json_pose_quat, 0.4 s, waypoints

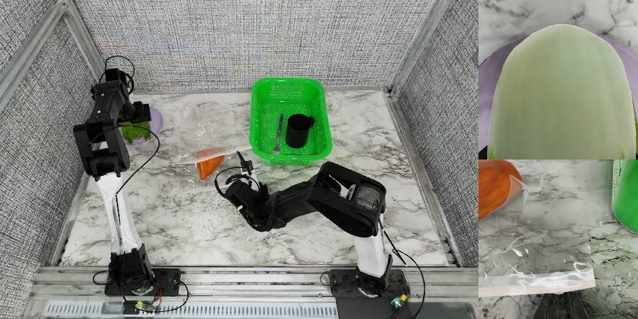R 299 19 13, 79 16 -59, 20 -98 0, 15. L 559 438 46, 35 8 -93, 23 -97 0, 91. Camera -174 17 863, 56 3 -83, 1 -100 -3
{"right": {"position": [0.299, 0.019, 0.013], "rotation": [0.044, -0.887, -0.091, -0.450], "gripper": 0.015}, "left": {"position": [0.559, 0.438, 0.046], "rotation": [0.022, -0.976, -0.113, -0.183], "gripper": 0.091}}

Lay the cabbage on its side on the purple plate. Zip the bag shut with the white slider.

{"right": {"position": [0.300, 0.020, 0.013], "rotation": [0.044, -0.888, -0.090, -0.450], "gripper": 0.004}, "left": {"position": [0.535, 0.415, 0.138], "rotation": [0.015, -0.967, -0.071, -0.243], "gripper": 0.081}}
